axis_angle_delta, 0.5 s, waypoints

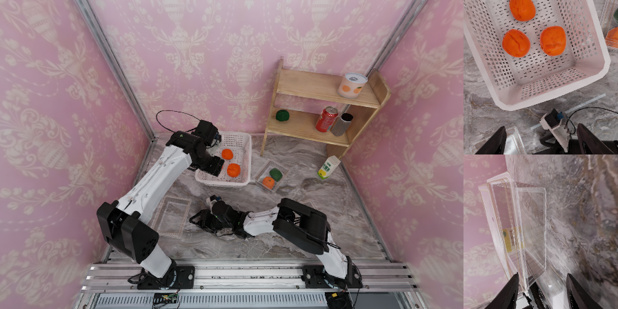R 191 221 40, 11 89 -44, -8 -43 -90, 51. L 345 149 230, 32 -15 -93, -42 -91 0, 74. Camera -53 66 798, 63 0 -77, 0 -100 0

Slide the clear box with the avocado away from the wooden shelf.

right position: -2.1 -15.5 9.8; rotation: -0.62 -0.74 0.25 23.8; gripper: 5.0
left position: -0.5 -2.1 -1.0; rotation: 0.19 -0.41 -0.89 10.0; gripper: 7.4
